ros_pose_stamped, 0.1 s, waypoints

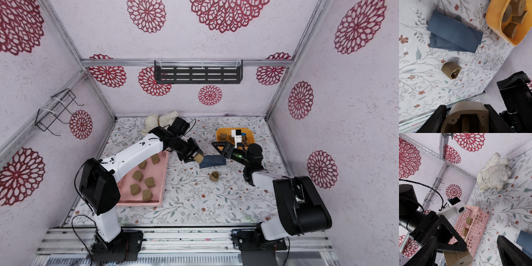R 365 -126 203, 52 85 -3, 41 -28 -87, 71. L 330 -36 169, 5 -63 -77, 42 -69 59, 44. Camera -52 -41 799, 64 -1 -77, -1 -100 0
right_pose: {position: {x: 0.3649, y: -0.1256, z: 0.2030}, orientation: {x: -0.716, y: 0.011, z: -0.356, w: 0.600}}
right_gripper: {position: 0.0713}
left_pose: {position: {x: 0.3301, y: -0.0364, z: 0.1693}, orientation: {x: 0.919, y: 0.209, z: -0.051, w: 0.332}}
left_gripper: {position: 0.0442}

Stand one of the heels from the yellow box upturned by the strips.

right_pose: {position: {x: 0.3670, y: -0.1289, z: 0.1975}, orientation: {x: -0.742, y: 0.084, z: -0.199, w: 0.635}}
right_gripper: {position: 0.0718}
left_pose: {position: {x: 0.3245, y: -0.0303, z: 0.1460}, orientation: {x: 0.962, y: 0.155, z: 0.058, w: 0.216}}
left_gripper: {position: 0.0302}
